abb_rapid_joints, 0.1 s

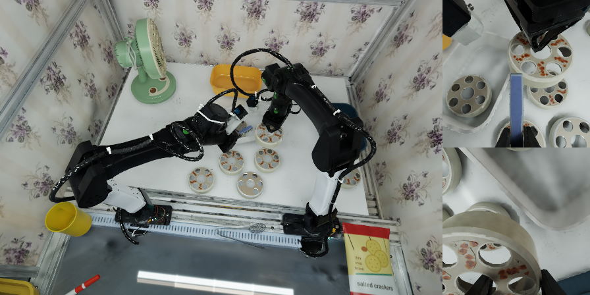R joints 24 112 104 -85 1 -36, 320 -152 157, -1 -1 -100, 88 -47 0, 41. L joints -53 79 58 -18 2 0, 249 -18 196, 48 -62 -62, -79 -61 0, 10. Camera -196 8 894, 49 3 -87, 7 -100 0
T_ROB_R: MoveAbsJ [24.1,111.5,104.5,-85.3,1.1,-36.2], vmax, fine, tool0;
T_ROB_R: g_MoveTo 40.5;
T_ROB_L: MoveAbsJ [-52.9,78.6,58.2,-17.9,1.6,0.3], vmax, fine, tool0;
T_ROB_L: g_MoveTo 9.9;

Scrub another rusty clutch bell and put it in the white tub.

T_ROB_R: MoveAbsJ [24.2,112.1,104.5,-84.8,1.1,-36.6], vmax, fine, tool0;
T_ROB_R: g_MoveTo 0.0;
T_ROB_L: MoveAbsJ [-52.2,82.7,61.9,-18.2,1.5,0.0], vmax, fine, tool0;
T_ROB_L: g_MoveTo 0.0;
